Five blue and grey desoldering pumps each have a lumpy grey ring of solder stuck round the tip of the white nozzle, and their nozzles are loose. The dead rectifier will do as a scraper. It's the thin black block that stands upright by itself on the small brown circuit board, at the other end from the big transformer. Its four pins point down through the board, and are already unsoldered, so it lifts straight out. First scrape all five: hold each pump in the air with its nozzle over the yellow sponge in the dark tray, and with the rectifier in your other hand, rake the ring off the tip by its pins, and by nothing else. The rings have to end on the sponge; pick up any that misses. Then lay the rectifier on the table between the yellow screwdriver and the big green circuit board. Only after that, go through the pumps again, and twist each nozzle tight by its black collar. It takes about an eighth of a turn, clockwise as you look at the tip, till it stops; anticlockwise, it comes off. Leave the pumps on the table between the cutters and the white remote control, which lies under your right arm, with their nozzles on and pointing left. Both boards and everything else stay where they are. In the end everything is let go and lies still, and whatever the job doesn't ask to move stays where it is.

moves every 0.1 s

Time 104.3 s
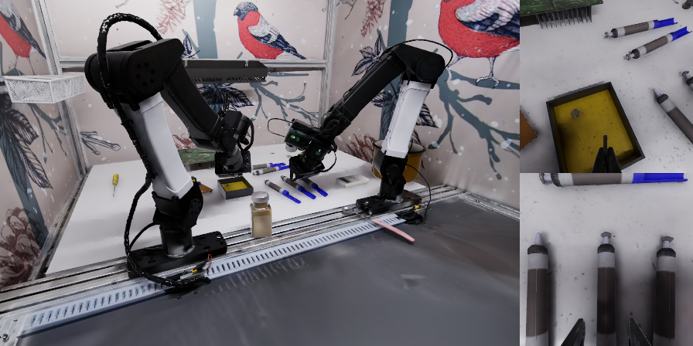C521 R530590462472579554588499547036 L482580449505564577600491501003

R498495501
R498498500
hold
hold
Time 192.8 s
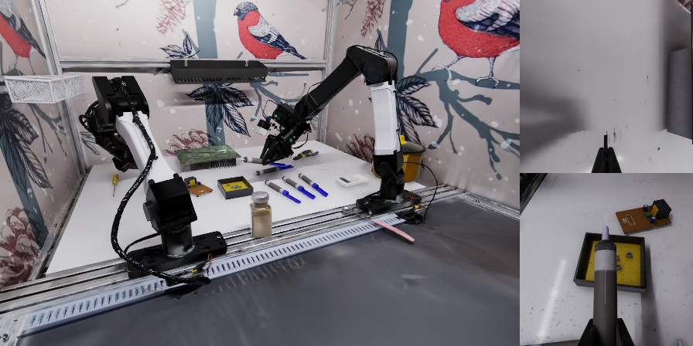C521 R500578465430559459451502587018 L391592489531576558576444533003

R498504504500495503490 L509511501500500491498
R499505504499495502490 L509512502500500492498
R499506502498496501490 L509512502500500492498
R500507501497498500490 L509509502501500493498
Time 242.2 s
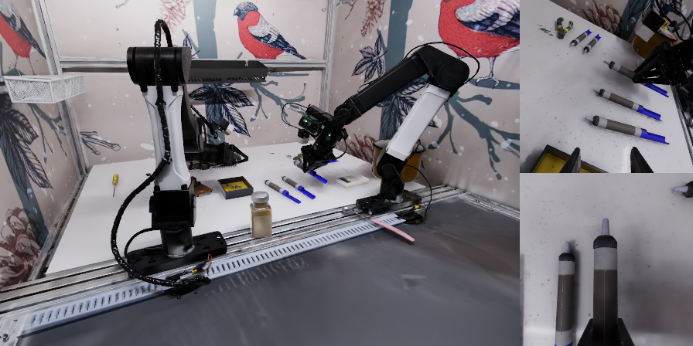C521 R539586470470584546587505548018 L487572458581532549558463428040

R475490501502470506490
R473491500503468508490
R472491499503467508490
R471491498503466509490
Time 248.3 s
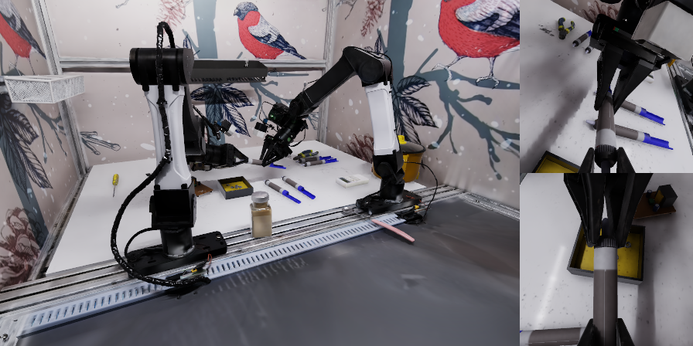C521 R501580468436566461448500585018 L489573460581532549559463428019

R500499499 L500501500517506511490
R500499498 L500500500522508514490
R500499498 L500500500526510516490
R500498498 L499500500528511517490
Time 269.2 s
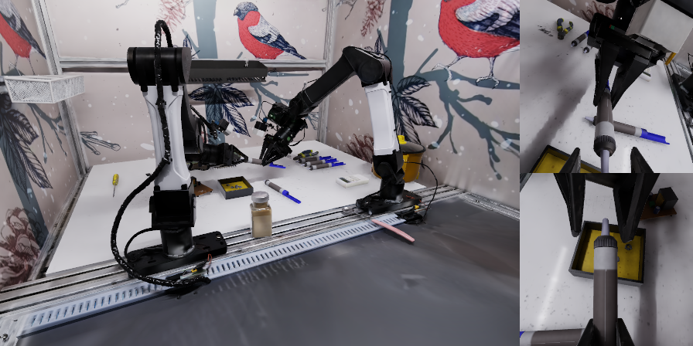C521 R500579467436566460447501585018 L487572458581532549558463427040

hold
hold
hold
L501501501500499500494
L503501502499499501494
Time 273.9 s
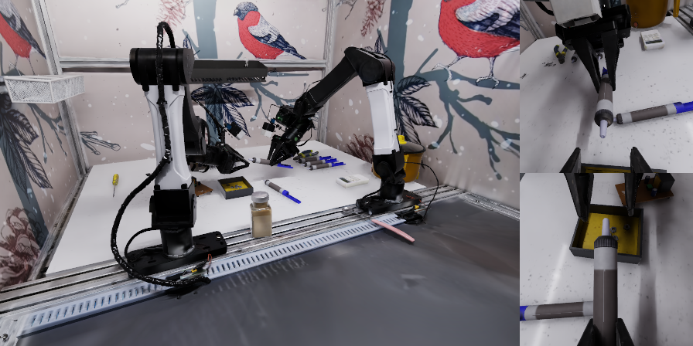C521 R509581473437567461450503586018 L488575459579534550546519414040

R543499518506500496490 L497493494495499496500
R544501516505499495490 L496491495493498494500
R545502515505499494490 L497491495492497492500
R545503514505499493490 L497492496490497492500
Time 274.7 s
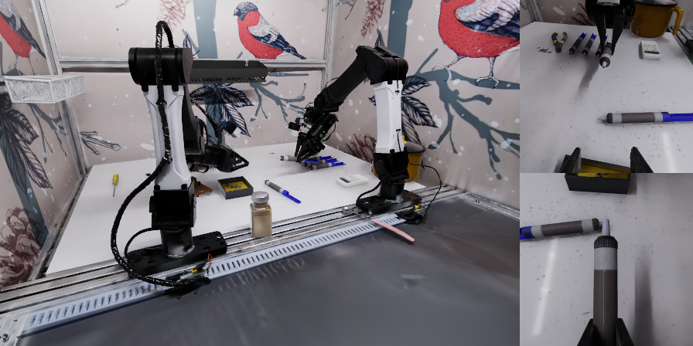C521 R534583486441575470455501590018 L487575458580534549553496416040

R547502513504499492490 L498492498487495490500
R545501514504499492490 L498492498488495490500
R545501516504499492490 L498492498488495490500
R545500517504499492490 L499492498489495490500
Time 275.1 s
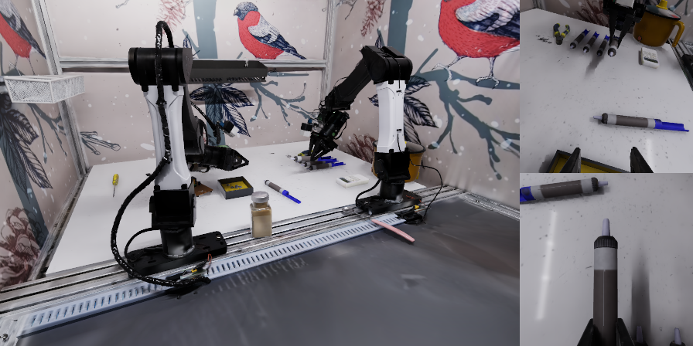C521 R548583492444579475458499591018 L487574458580534549557480420040

R546502517503499492490 L499492498489496490500
R534503509501498493490 L499492498493497493500
R533508508500498493490 L498492499493497493500
R535511508499498492490 L498493499493497493500
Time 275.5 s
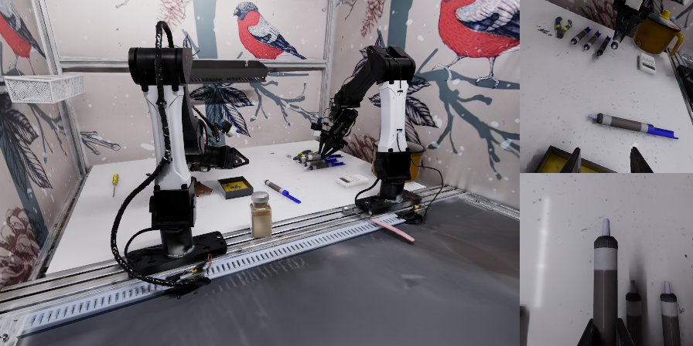C521 R558584497447583480460497592018 L488574458581534548558468425040

R532511508499498493490 L498493499494497493500
R530516508499499494490 L498493499497498495500
R523518504499498495490 L498493499499499497500
R519519502499498495490 L498494499
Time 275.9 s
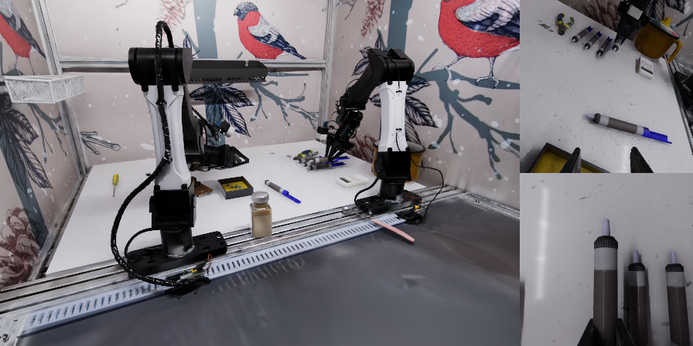C521 R566588501450585481461498592018 L487574458581534548559462428040

R515519501499498496490 L498494499
R511519499499498497490 L498494499
R508519497498498497490 L499494499
R507519495497499497490 L500495499
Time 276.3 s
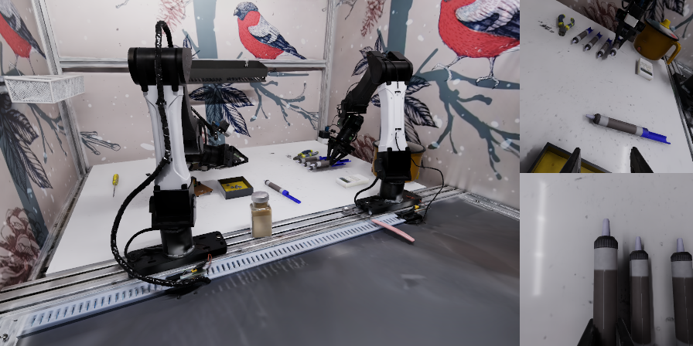C521 R567592502451585482460497592018 L487573458581533549558462428040

R507516496497499497490 L500496499
R506515495497499497490
R506515495497499498490
R506516494497499498490
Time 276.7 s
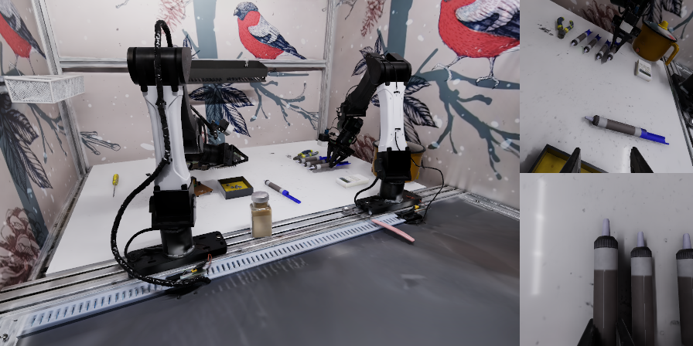C521 R568594502452586482460496591018 L487572458581532549558462428040

R506513494496499498490
R506510494496499498490
R506508494497500498490
R506506495497500498490
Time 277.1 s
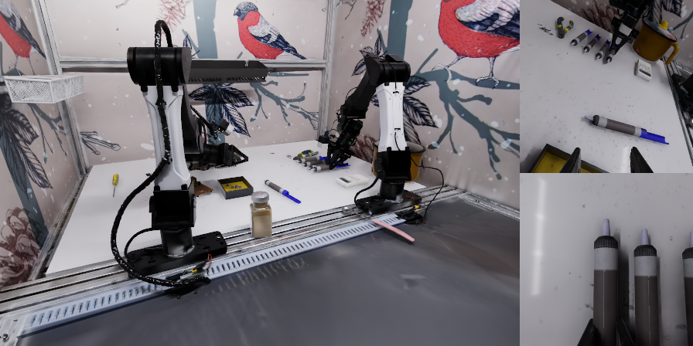C521 R568596502452586482459497591018 L487572458581532549558462428040

R506506494497500498490
R506505494497500498490
R505505494497499498490
R503504494497499498490
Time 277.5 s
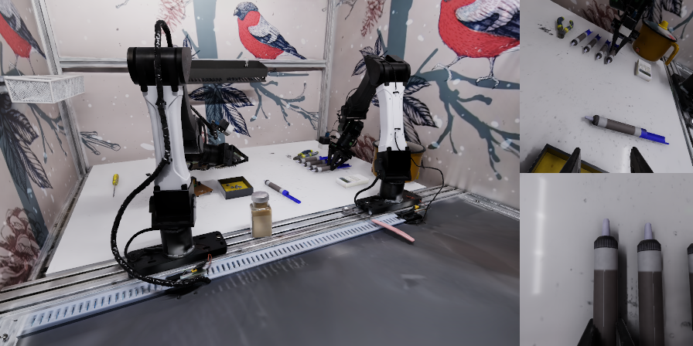C521 R569597502452586481460498591018 L487572458581532549558462428040

R502502495497499498490
R501500496
R500500498
R499499499
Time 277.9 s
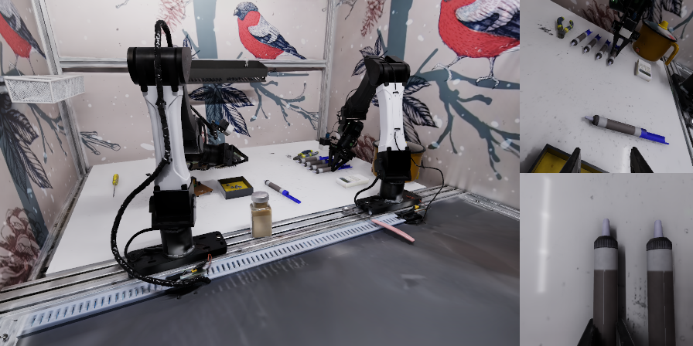C521 R569598501454586479459500591018 L487572458581532549558462428040

hold
hold
R499499502
R500499502
R500499502
R500499502
R499499502
R500499502
R500499502
R500499502
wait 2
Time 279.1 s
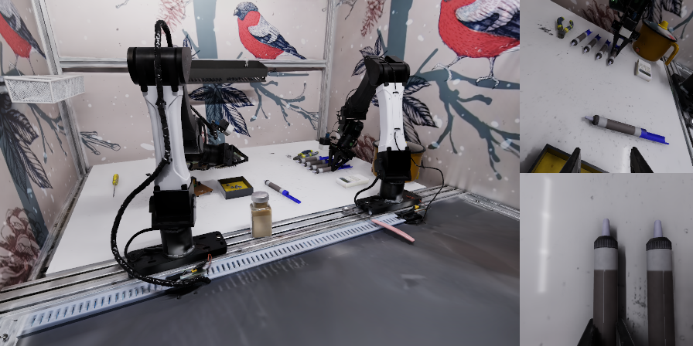C521 R569597501454586479459500591018 L487572458581532549558462428040

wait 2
R500501500
hold
R500502500500500501514
R500501500500500501514
R499502500500500500512
hold
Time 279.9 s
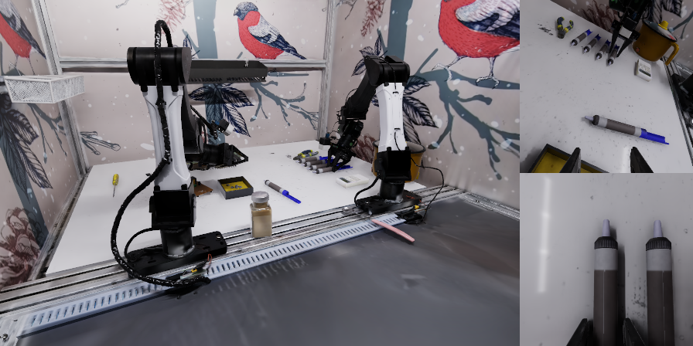C521 R569598501454586479459500591030 L487572458581532549558462428040

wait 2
R500491500
R500481500
R500468500
R500458500
R495463496502504501507
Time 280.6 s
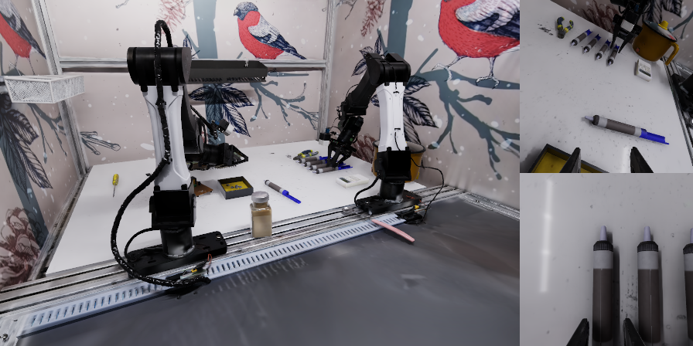C521 R569592502454586479459501591031 L487572458581532549558462428040

R491473490501507501507
R483484481499513501500
R476492475498518501500
R469493475500523501500
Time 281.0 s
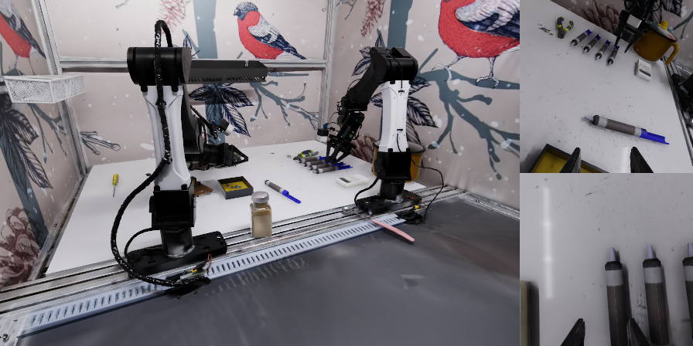C521 R566588495453586482469503595036 L487572458581532549558462428040

R466491480502527501500
R464490485504530502500
R463492487504531502500
R464493488503533502500
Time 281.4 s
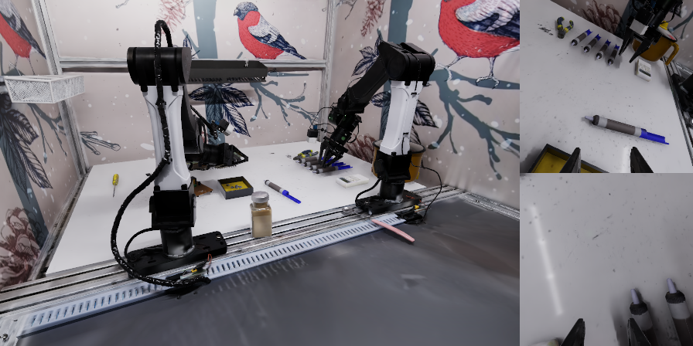C521 R555587485451587493490503599036 L487572458581532549558462428040

R466494490503534502500
R467494491504535502500
R467493491504536502500
R467492492504537502500
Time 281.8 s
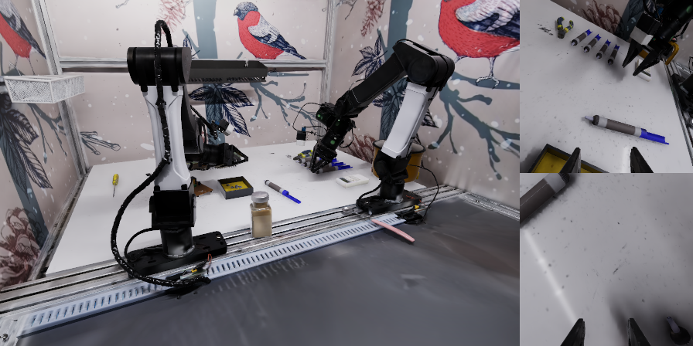C521 R545587475453588504515503599036 L487572458581532549558462428040

R467492494505538503500
R468492494505539503500
R469492494505539504500
R469490495506539505500
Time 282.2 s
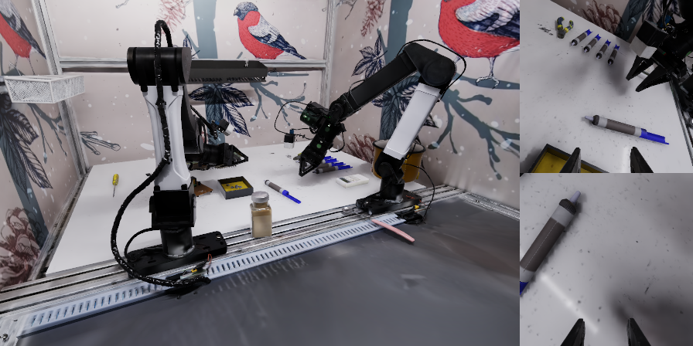C521 R535588466459590516540502592036 L487572458581532549558462428040

R469490495506540506500
R467490495506539506500
R465486497507538507500
R472484504507531509500
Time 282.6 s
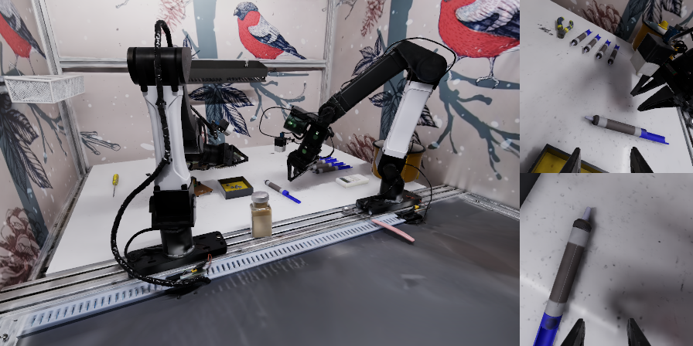C521 R526589459467590528563499578036 L487572458581532549558462428040

R478488504506527508500
R483492503505523507500
R481494501505519506500
R481493499505515507500
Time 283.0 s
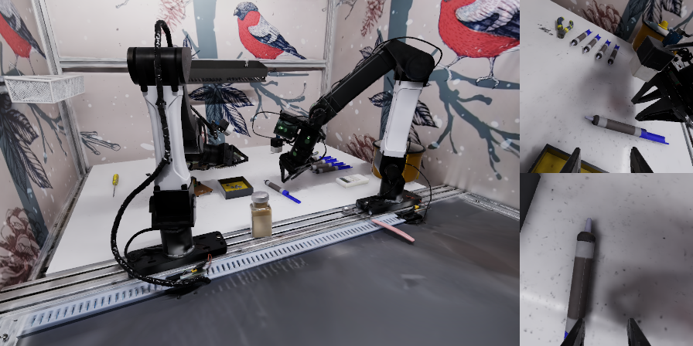C521 R521589457472590534576498565036 L487572458581532549558462428040

R484493502505512507500
R486493503505510507500
R486494503505508506500
R485494503505506506500
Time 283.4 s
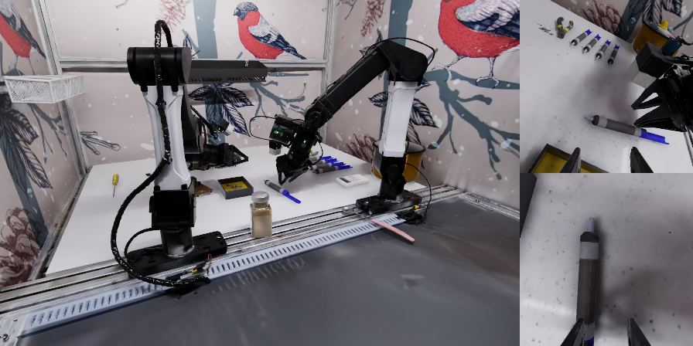C521 R520591455475590537580498560036 L487572458581532549558462428040

R485494502505505506500
R485494502505505507500
R486492503505505507500
R486491505505504507500
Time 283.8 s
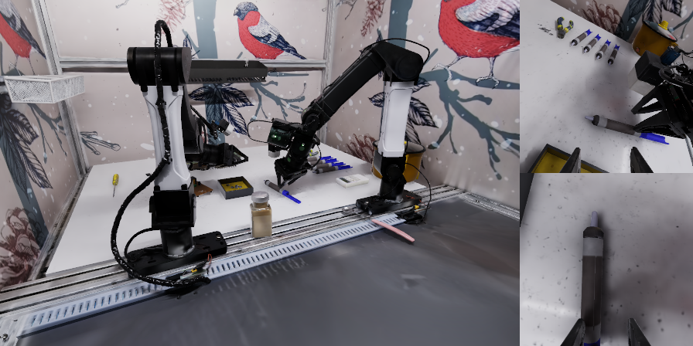C521 R519593454476590537581497558036 L487572458581532549558462428040

R486489507505504507500
R487489507505503507500
R487489506505503507500
R488489506505502507500
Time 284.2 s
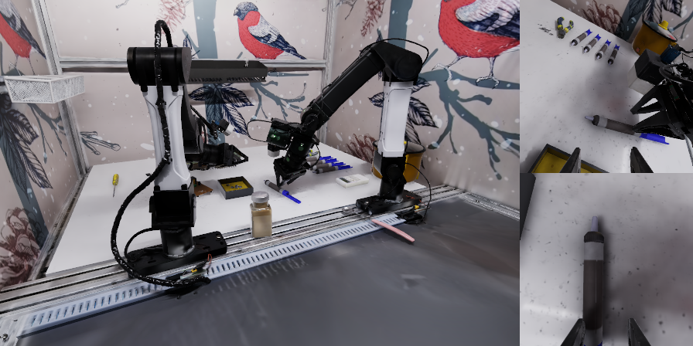C521 R518592454476589539582497557036 L487572458581532549558462428040

R489490505504502506500
R492492504502501505500
R495494502501501503500
R498497501
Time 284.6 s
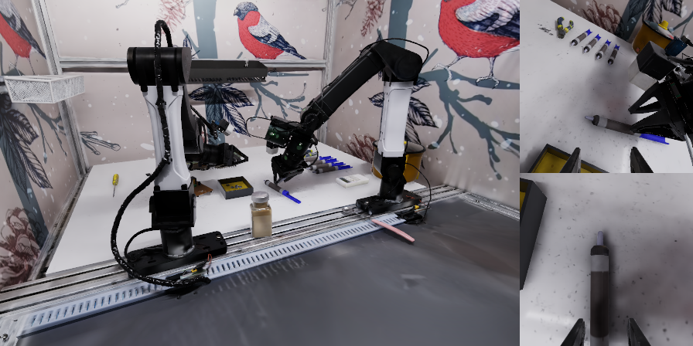C521 R516590456473587542583499556036 L487572458581532549558462428040

R499497500
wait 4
R500503498
R500507497
R499512497
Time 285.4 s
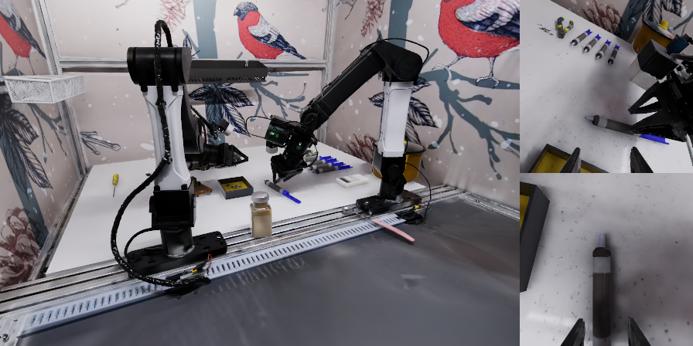C521 R515590455471586542583500556037 L487572458581532549558462428040

R500516497
R502520498
R505521498500499497500
R508523498500499496500
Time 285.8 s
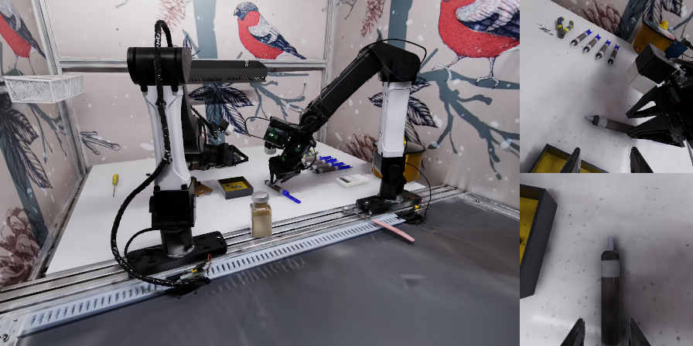C521 R513591455469585542583503556037 L487572458581532549558462428040

R508522498500499496500
R507523498500499496500
R508524498500499496500
R508521498500499496500
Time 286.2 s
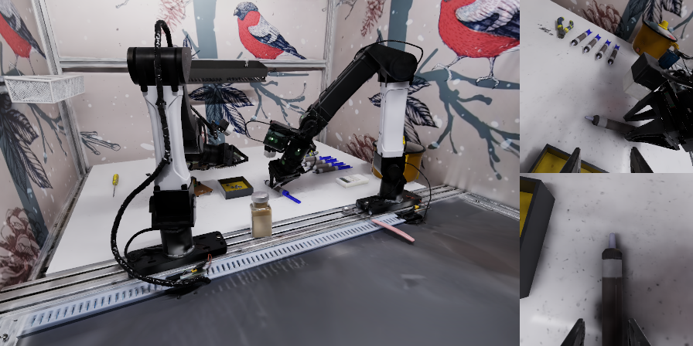C521 R513594455469585542583503556037 L487572458581532549558462428040

R508517499500499496500
R508514499500500496500
R509514499500500495500
R509514499500499495500
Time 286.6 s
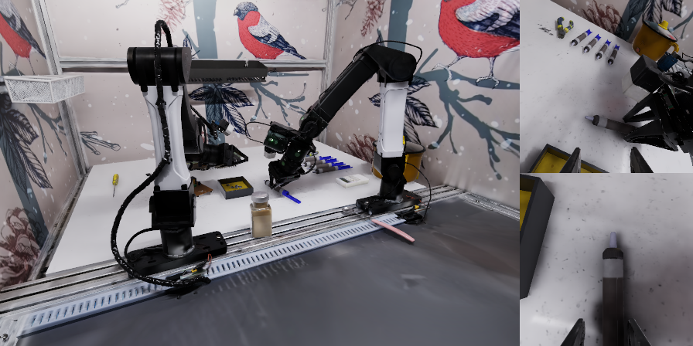C521 R513595455468585542583503556037 L487572458581532549558462428040

R509514499500499495500
R509512499500500496500
R506508499
R502503500
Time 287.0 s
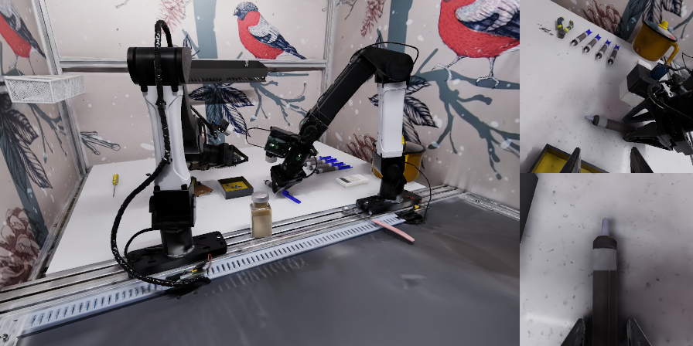C521 R515598454472586542583500556037 L487572458581532549558462428040

hold
hold
hold
R500500500500500500463
R501500500500500500463
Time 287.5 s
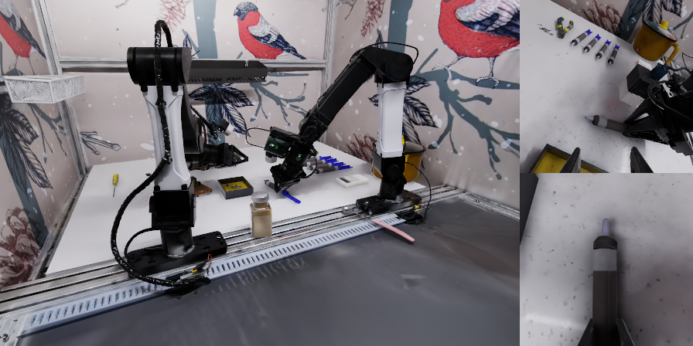C521 R515598454471586542583500556018 L487572458581532549558462428040

R501500500500500500484
R500500500500500500484
R500500500500500500484
R498494500500500502490
R496487501500500504490
R495480501500500504490
R495472501500499504490
R495464502500497505490
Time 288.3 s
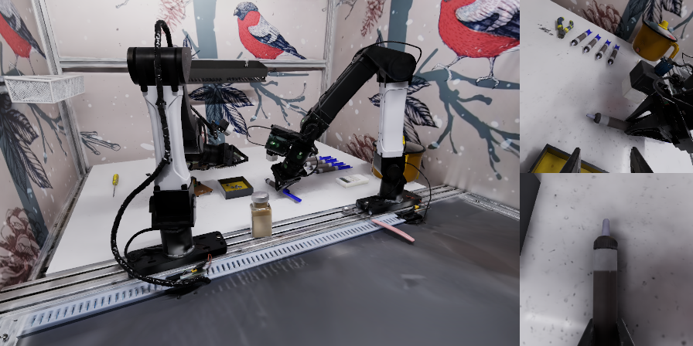C521 R515596454471586542583501556018 L487572458581532549558462428040

R492459503500494505490
R490462505501488506490
R490469505500483506490
R491478508500479505490
